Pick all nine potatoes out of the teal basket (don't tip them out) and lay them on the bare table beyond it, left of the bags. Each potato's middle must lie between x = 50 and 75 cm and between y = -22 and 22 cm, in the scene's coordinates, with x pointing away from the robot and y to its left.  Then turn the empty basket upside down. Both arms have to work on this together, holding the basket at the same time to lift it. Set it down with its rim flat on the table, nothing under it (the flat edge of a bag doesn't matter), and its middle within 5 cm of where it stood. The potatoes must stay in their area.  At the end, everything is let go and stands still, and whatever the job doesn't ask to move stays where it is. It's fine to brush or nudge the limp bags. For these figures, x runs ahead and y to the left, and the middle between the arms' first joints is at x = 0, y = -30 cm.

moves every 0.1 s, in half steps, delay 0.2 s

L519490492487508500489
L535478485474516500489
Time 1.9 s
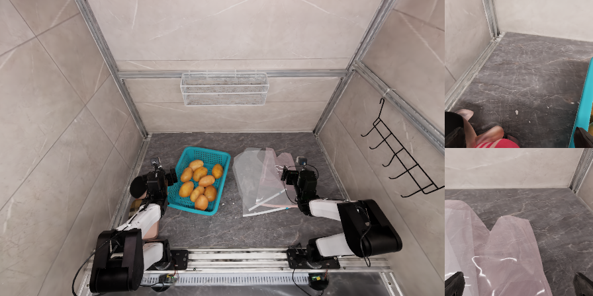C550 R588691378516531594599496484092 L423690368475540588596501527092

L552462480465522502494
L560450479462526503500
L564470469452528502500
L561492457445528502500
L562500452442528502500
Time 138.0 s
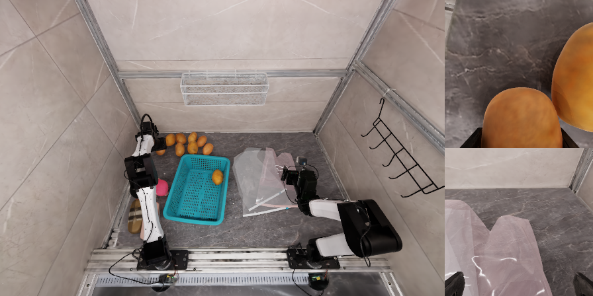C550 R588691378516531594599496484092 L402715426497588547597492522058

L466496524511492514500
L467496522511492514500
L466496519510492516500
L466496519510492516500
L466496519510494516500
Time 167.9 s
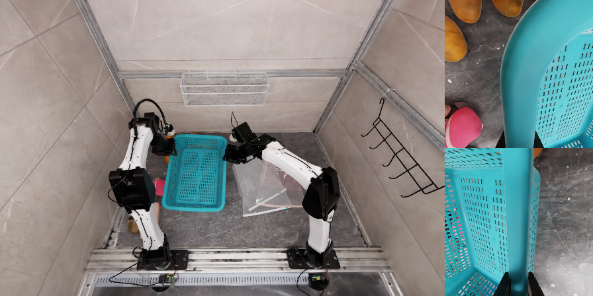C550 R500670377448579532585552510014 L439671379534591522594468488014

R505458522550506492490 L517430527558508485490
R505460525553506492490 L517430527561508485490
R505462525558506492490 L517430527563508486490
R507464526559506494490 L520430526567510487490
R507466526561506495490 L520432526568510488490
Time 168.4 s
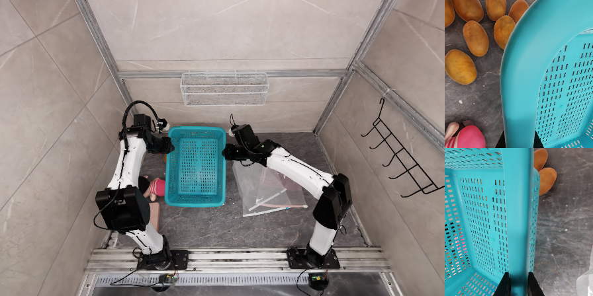C550 R499661378448567553585545527014 L438662380535580549594471481014

R507468526561506495490 L518434525570512487490
R507470526563508495490 L520438524571512488490
R507472526565508496490 L521438522573514489490
R508474525565508496490 L522442518574514491490
R510474523568508496490 L521440515576516492490
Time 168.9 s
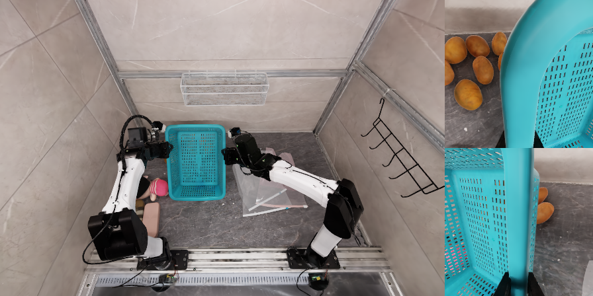C550 R499659379448548571585533541014 L438660380534560572594478474014

R511462522569508497490 L522430510577516493490
R511448519569510497490 L524418509579516494490
R512442517571510498490 L523410503581516496490
R510442513571508498490 L523412498581516496490
R508466512568508498490 L520436491579516497490
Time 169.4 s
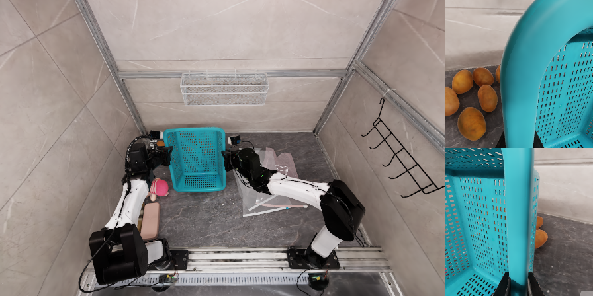C550 R499659380448522582585517550014 L438661380534533588594486469014

R507484508568508498490 L518456487578516499490
R508496506557508500490 L518468487567516500490
R511500509544508500490 L523472490554516500490
R512492507534508499490 L523468490544516500490
R511492506527508499490 L522472489537514499490
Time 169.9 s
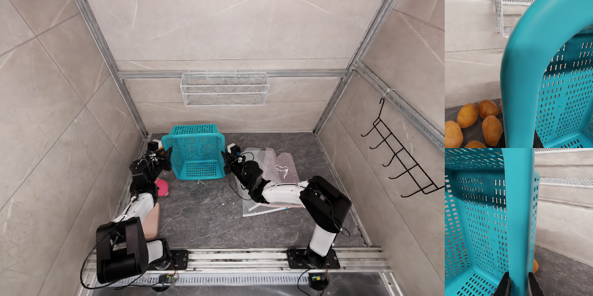C550 R498661380447494585585500553014 L437662381534502594594497466014

R509500508521506496490 L522482489530514498490
R509508508515506497490 L520490491525514497490
R508512509514506496490 L519496489523514498490
R508514509511506496490 L519500489523512498490
R507512508508504496490 L519496489520512498490
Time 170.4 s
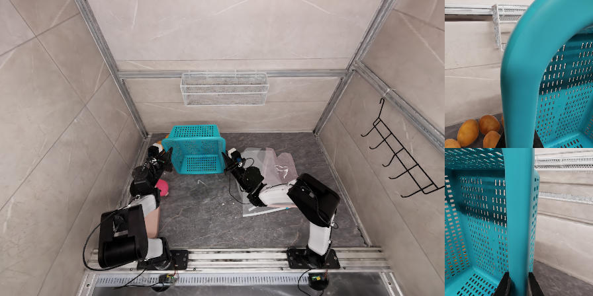C550 R499661379449481584586493551014 L438662381535489593593503465014

R505506509507504495490 L517492488515512497490
R505506509502504494490 L516492490511510499490
R506506512 L516492490510510498490
R506508512499504494490 L518494491510510498490
R506508512 L516494493510510498490
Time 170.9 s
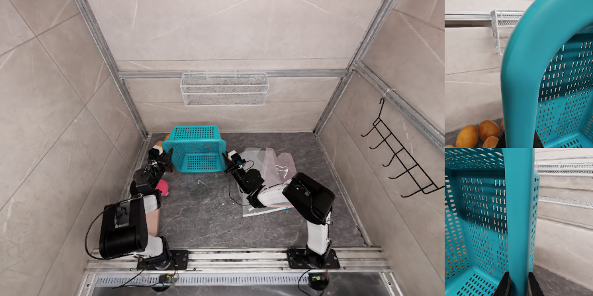C550 R499662379449477583586491550014 L438662381536485592593505464014

R506508512498504496490 L516494493510510498490
R506510512498504496490 L516496493508510499490
R504510511498504496490 L516496493507510498490
R506510512498504496490 L516496493507510498490
R506510512498504496523 L516496493507510498490
